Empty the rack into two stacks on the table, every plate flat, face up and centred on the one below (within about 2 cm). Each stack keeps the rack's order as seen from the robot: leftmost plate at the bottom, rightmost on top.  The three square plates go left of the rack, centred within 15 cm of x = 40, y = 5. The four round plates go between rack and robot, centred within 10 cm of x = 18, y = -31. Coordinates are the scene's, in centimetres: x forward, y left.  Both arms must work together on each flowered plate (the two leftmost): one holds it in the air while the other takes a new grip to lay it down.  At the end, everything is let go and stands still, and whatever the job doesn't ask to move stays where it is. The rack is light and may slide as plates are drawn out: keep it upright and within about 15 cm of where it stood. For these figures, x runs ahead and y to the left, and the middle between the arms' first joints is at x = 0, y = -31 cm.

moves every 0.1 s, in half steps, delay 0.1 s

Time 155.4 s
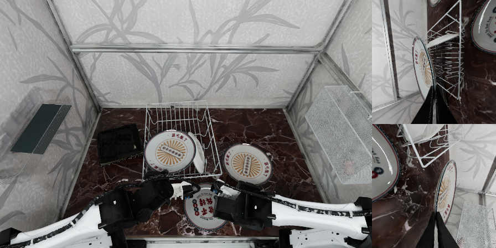C550 R556679329518557580522418553004 L485664328526551582501585447004

R556478564508480492497 L548490446498510492497
R540482566508474490497 L546496447499508494497
R528484567508468492497 L542500448500508498497
R525480572509464496497 L538504447500506500497
R520474577510462499497 L532504448502506501497
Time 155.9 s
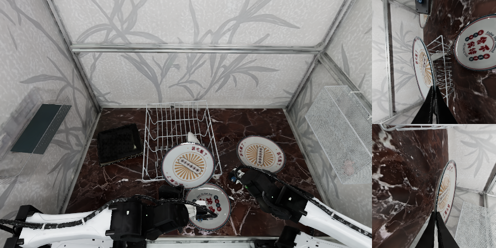C550 R574680341516558580516419556004 L500666313541552575496583444004

R515468581513460503497 L529504451503504503497
R498462571516460506497 L524508450506506507497
R483458560518462508497 L523512446508506508497
R473452555521466509497 L521514445511506510497
R468452543523472510497 L518518444513506511497
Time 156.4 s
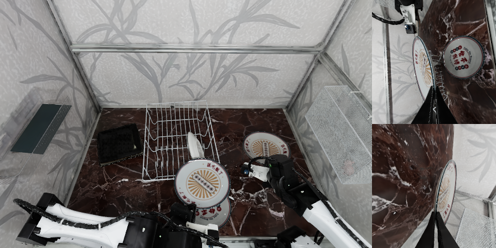C550 R582682349509562578508422562004 L509671301548554569489582444004

R470450537523480510497 L515518447516506512497
R471446530526486512497 L512518449516506512497
R472448528526490512497 L505532464517504510497
R476448527526492512497 L498546476519500510497
R478448528526494512497 L492538494518498508497
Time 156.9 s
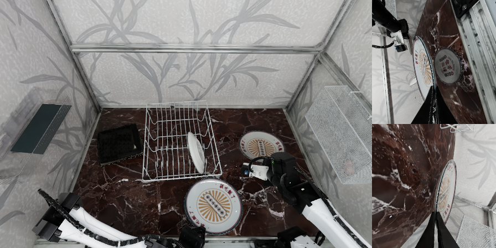C550 R581683351503563577503422563004 L517679286553555565479582447004

R480450526524496512497 L484556510518494508497
R485456522521496511497 L481566521516494506497
R490462517518498508497 L479562524516494506497
R493468512514500507497 L482562527516494506497
R496480509509500504497 L489552528513494503497
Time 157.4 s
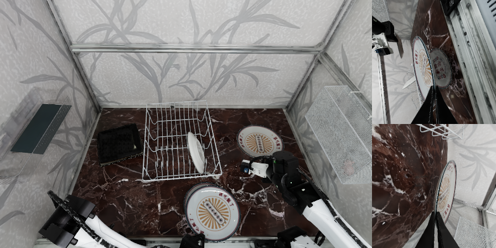C550 R579679353498557582505418557004 L516692285552555565477582448004

R500490506 L489544528514496505497
R501496504 L486538535514496507497
R500498500 L486530535514496507497
L484528535515496509497
L483526531515498511497
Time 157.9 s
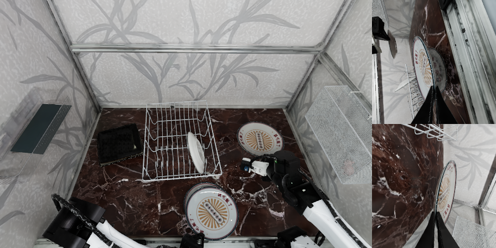C550 R578677354498555584506416555004 L517701288553553566480583448004

L482522527513498511497
L482520525513498511497
L482520525511498512497
L482524525512498513497
L479524524512498513497
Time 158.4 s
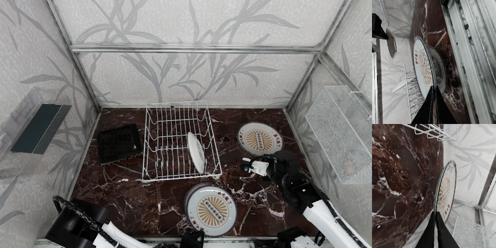C550 R578677354498555584506416555004 L517703290553552567482584450004

L480520520510498514497
L481514515510500514497
L481512515509498512497
L479512514508498514497
L477514514508498514497
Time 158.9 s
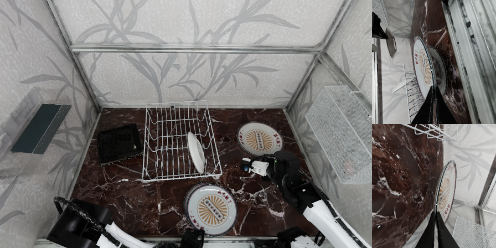C550 R578677354498555584506416555004 L517704291554551567482585450004

L477514514508498516497
L478514512508498514497
L482510509507498513497
L486506508506498509497
L491500506505498505497
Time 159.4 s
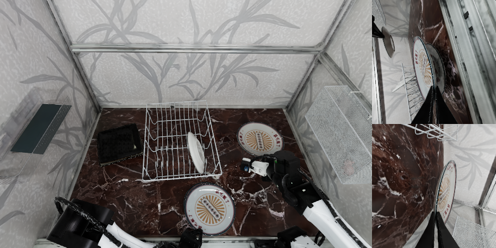C550 R578677354498555584506417555004 L515706292551553568477585452004

L495498505
L499496504
L501496504
L500496502
L500496502
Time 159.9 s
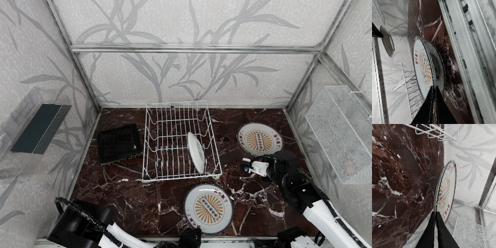C550 R578677354498555583506417555004 L514706293549552569476585453004

hold
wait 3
L501502504
L502508508
L501518518
L502528524497502497497
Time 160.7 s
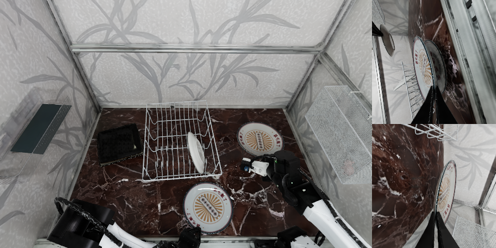C550 R578677354498555584506417555004 L514707295548551571476586454004

L505532521497502495497
L513532509495504495497
L521526495492508492497
L524524488489508490497
L521520486489508490497
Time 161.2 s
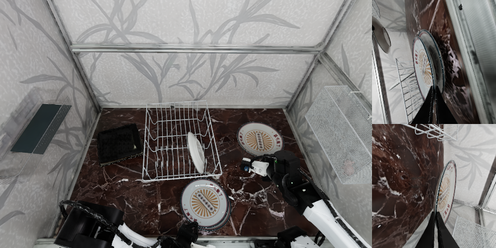C550 R578677354498555584506417555004 L512712300546550573476587456004

L519520485490508492497
L517514485490508494497
L515510486490506494497
L515508486488506495514
L515508486489506497509
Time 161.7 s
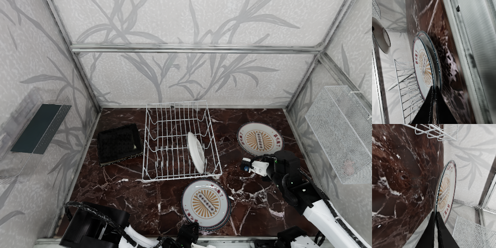C550 R578677354498555584506417555004 L512714300547549573477587456005

L513508486489506497506
L510514483488508501500
L510514483488508501500
L509514485488508501500
L509512485490506501500
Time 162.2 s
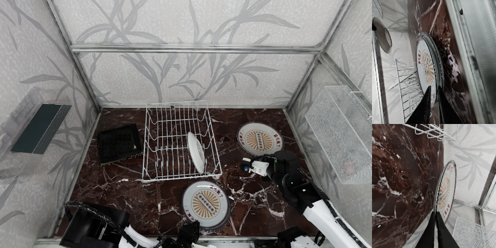C550 R578677354498555584506417555004 L513713299548548573479587456013

L501506481490506501500
L494500475492506502500
L481490466494504501500
L473480458494502501500
L474470463490494492515
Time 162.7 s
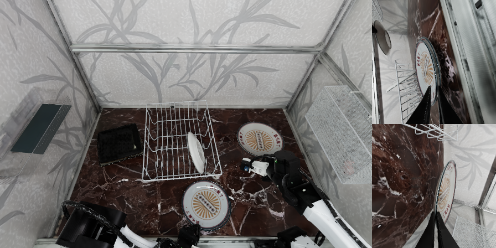C550 R578677354498555584506417555004 L513712294552551569479585452013

L474464478485484483515
L475462492481476476509
L477462500480472470500
L481462507477470469500
L482460509475470465500
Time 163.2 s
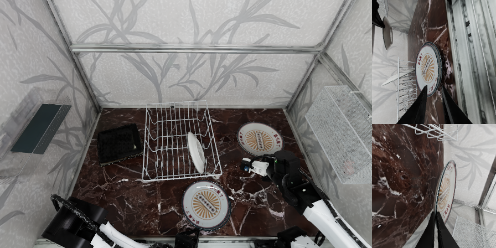C550 R578677354498555584506417555004 L512705290554552566499579438027

L483460515475470465500
L486462516475472467500
L488466524471472468500
L487470530469472469500
L488472540467472469500
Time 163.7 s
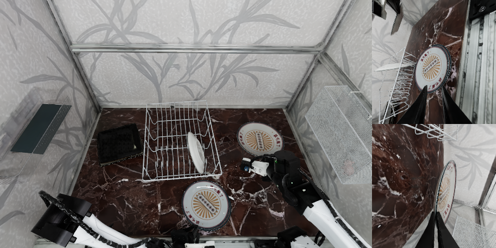C550 R578677354498555584506417555004 L512697293555551566528563427027

L490474542467474467500
L495476553465476468500
L498478556465478468500
L501482562466480465500
L505484559468484465500
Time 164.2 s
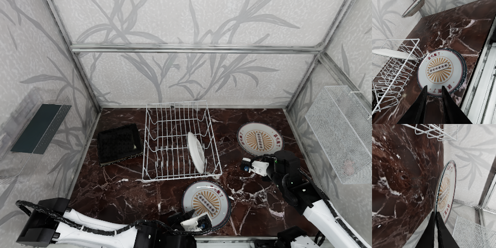C550 R578677354498555584506417555004 L510691305554553566555538425027

R486498487500506500497 L508484562470486462500
R475498474500510500497 L507484566471488460500
R461498452502516500497 L505484561474490461500
R457498439502524500497 L507482552475492461500
R475498442501530498497 L511482536479496466500
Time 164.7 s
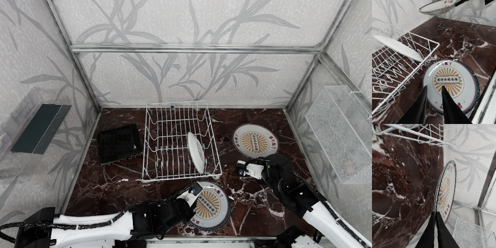C550 R571676350496554584507416554004 L509688320555551566570513430027

R487500441502540493497 L509480535481494466500
R493506442502546491497 L506476540480492464500
R502510444503546487497 L506476538483492467500
R505510441504544484497 L508474537483494467500
R513506439508548482497 L509470537483494465500
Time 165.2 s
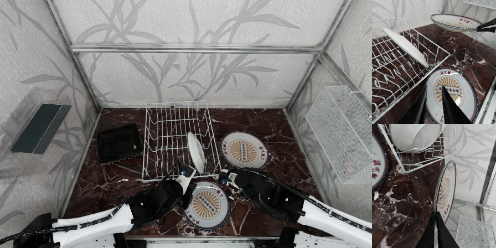C550 R556675338500556583517418555004 L508686329559549565577491437027

R519502446511544479497 L509468535485494467500
R518500444514534476497 L509460537485492465500
R522496443518524473497 L508458537484492461500
R527488452521516468497 L508460537485492465500
R519488452523496467497 L504460538484492463500
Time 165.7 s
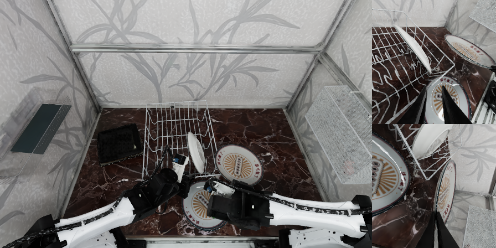C550 R545677325510561579530423556004 L506683337561546564579470447027

R517488454524482465497 L506460538482492461500
R517486461525474462497 L505462534485492465500
R512490460527468460497 L504462532483492465500
R509492456529464460497 L504462532482492463500
R513494464529466460497 L504464530483494465500
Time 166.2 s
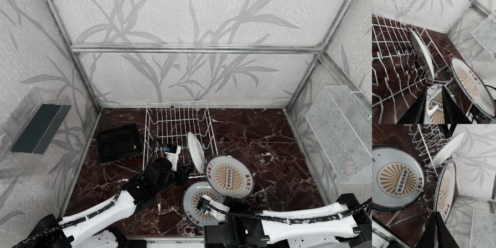C550 R537678312497561579528424559004 L504680345563544564576449460027

R515496461531464459497 L504466532483494465500
R516498459533462460497 L504466530483494465500
R520500464536464462497 L505468528486494469500
R521502462538462463497 L506468525487496472500
R525504461539462465497 L510472522489496474500
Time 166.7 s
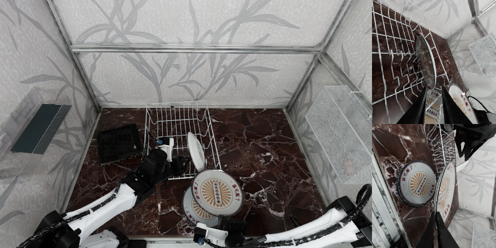C550 R530679295476561576513425565004 L502678351565541564568431476027

R529502476540468465497 L509474518493498479500
R532512479543468468497 L509476510498500486500
R532522479544468470497 L510476506504502491500
R532546498544472470497 L508476506506502492500
R528566520544480472497 L507478504507502494500
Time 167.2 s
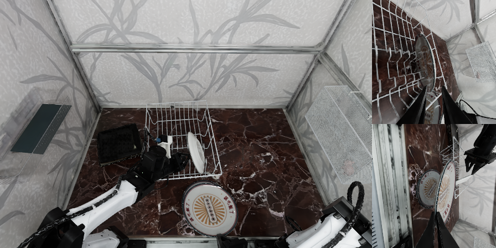C550 R528683282463561570500424565004 L502678353566541563564425481027

R528572546545490474497 L507478504507502494500
R529566557545492474497 L505482505505502497500
R527546557543494476497 L505486503
R530532560543492476497 L502492501
R532524562543492476497
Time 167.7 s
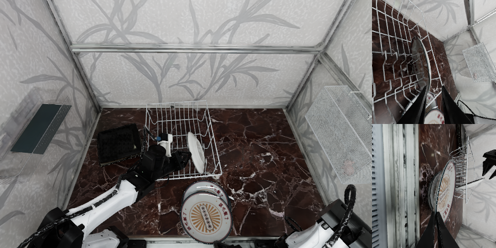C550 R527696281460561569497424565004 L503675354568537563562424479027

R537522565545492474497
R541516564545494474497
R542510559545494474497
R544508559545494474497
R545508561545496474497
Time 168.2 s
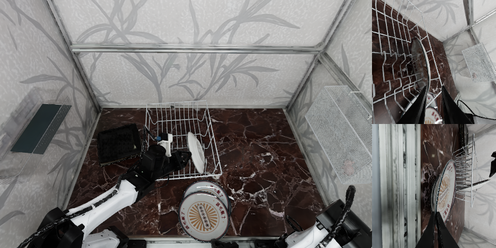C550 R525702284459561568497425565004 L503674354568537563561424479027

R547508562546496472497
R549506562544496472497
R550504557544496472497
R551500555544496472497
R550496551544498472497
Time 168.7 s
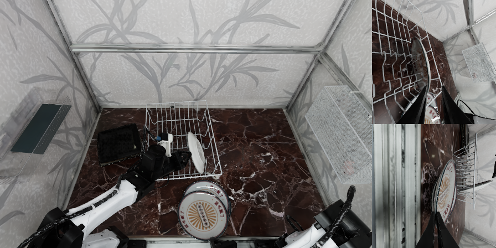C550 R525704285459561568496424565004 L503674354568537563561424479027

R552496551544498472497
R553496552544498472497
R553496552544498472497
R550494549543498474497
R539488539536498478497
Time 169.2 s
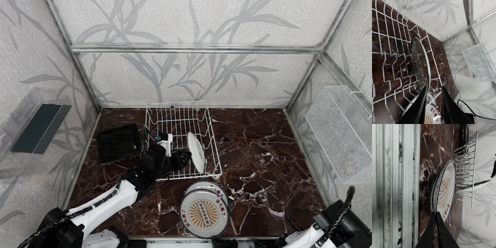C550 R527705287460558571493421561004 L503674354568537563562424478027

R526484530529498484497
R518482522522500490497
R515486517517500494497
R511492510511500495497
R505496505
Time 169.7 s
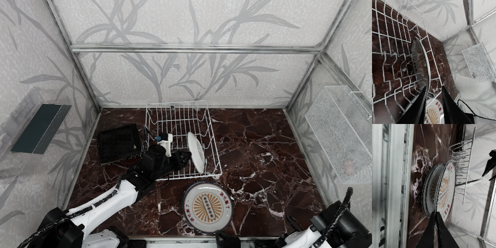C550 R530704291464551578487415550004 L503674354568537563562424478027

R502500501
hold
hold
hold
hold
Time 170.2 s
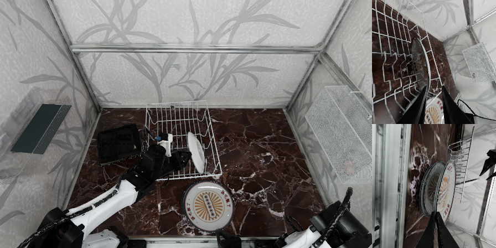C550 R531703292464550579486414548004 L503675354568537563562424479027

R499508504
R496512509
R494522516497500503497
R488526524
R485530520
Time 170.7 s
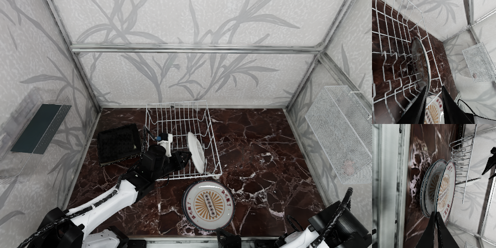C550 R532705294465550579486414548004 L503675354568537563562424479027

R480528511497496505497
R477524500498494507497
R481524497498494507497
R483518496498496507497
R484512496498498507497
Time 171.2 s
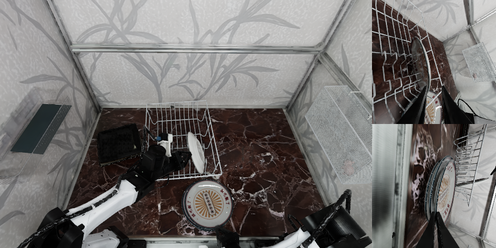C550 R531711297465550579485414548004 L503675354568537563562424479027

R484506496498498507497
R487504497497498505497
R489502497495498503514
R491502496497498503509
R491504496494500501506
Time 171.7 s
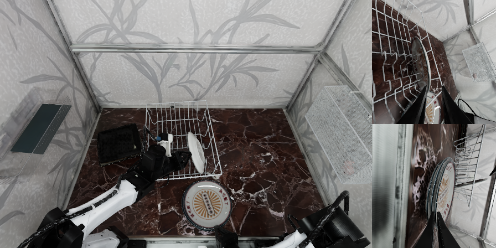C550 R530711297463547580487412546010 L503675354568537563562424479027

R494512491490498501500
R494512491489498499500
R496512493489498499500
R498512492489500499500
R504506484491500498500
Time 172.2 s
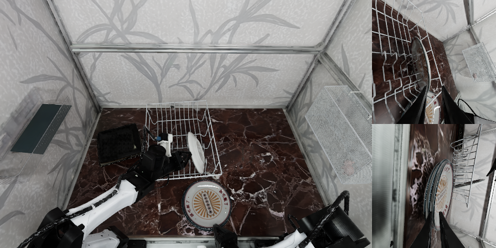C550 R529711297462547580488412546013 L503675354568537563562424479027

R509498477493500498500
R514482465494500500500
R517466454494500500500
R519438460
R520416474496504499500
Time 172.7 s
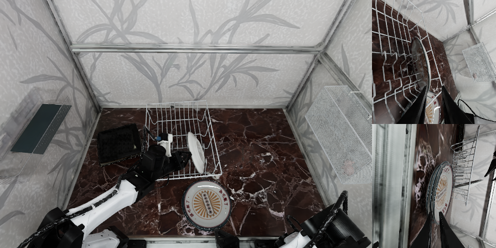C550 R530708292461548579487413547012 L503675354568537563562424479027

R523410494493508496535
R527416508491512490535
R534456526484520479519
R537490540476528471500
R541516547469532469500
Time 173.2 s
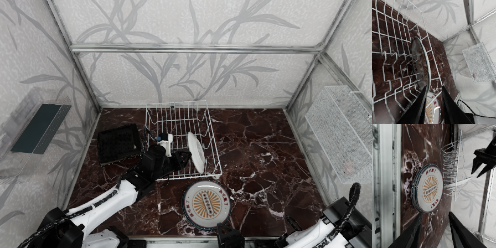C550 R531694292466552578492415553047 L503675354568537563562424479027

R539524539461530469500
R533522531456526474500
R527518526451526480500
R524514521448524484500
R523512517446522489500
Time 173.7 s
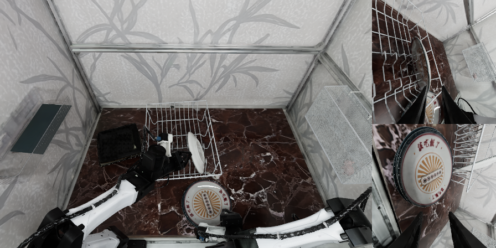C550 R537697304494571570496430571047 L503675354568537563562424479027

R520508513445520494500
R517506510442518499500
R513500509442516507500
R510496508443516513500
R504488507445512518500
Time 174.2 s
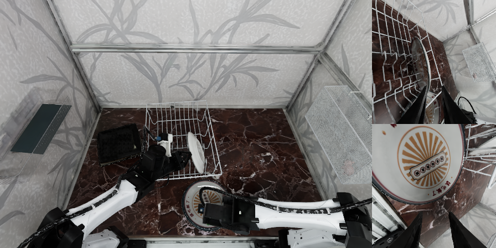C550 R543699312508588546512453588047 L503675354568537563562424479027

R500482506448510524500
R497474511450508531500
R496466516454508537500
R493456520458506544500
R490448523464504551500
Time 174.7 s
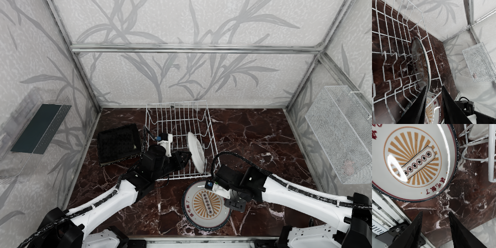C550 R547696322497598519534483592047 L503675354568537563562424479027

R493440529471502555500
R493432531476500560500
R497422536485498564500
R497414538492498566500
R502406539502496565500
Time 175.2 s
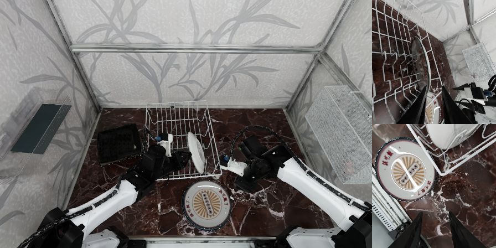C550 R553688333473596511548503588047 L503675354568537563562424479027

R504398540511496565500
R512392538518496563500
R518386537525496564500
R525382533532496560500
R528378530539494556500
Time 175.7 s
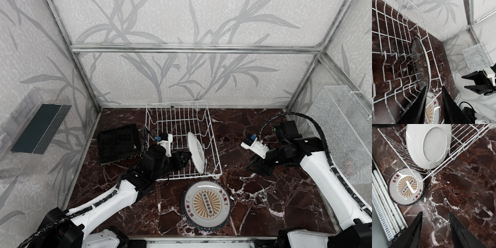C550 R563674345448582524555511583047 L503675354568537563562424479027

R533374523545494553500
R536370520550494549500
R525384510546494542500
R513396503542490535500
R490422494529486525500
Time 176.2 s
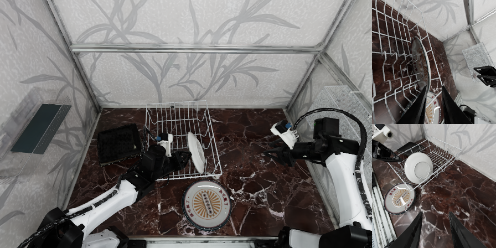C550 R577658352436562546561504579047 L503675354568537563562424479027

R480438493522486521500
R472454489515486517500
R474460488510488516500
R477462490510490514500
R477464490510490514500
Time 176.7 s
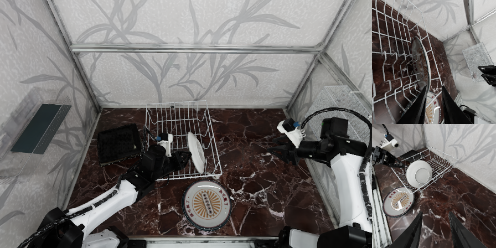C550 R578654353432555549559501581047 L503675354568537563562424479027

R479466491509490512500
R483474492507492511500
R488484495504494507500
R493494498
hold
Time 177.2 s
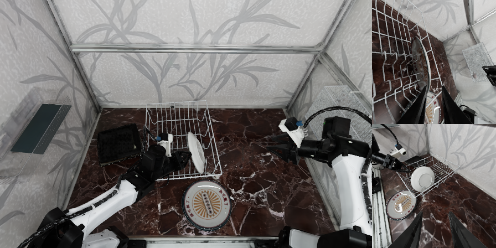C550 R576650352428549549556500583047 L503675354568537563562424479027

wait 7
R502504501
hold
hold
hold
hold
hold
hold
L508506506501500498500
L516512512503498495500
L526522522502498493500
L533524533504498491500
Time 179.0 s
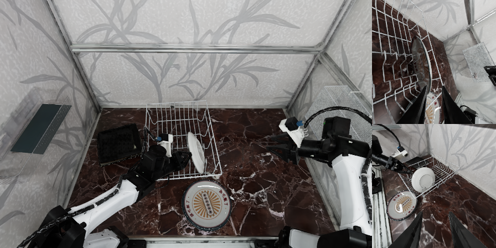C550 R575649352427549548555500583047 L504677354568538563562424479027

L536518536506498490500
L533508539508498492500
L527496534508496492500
L524486529508498492500
L519474524510498491500
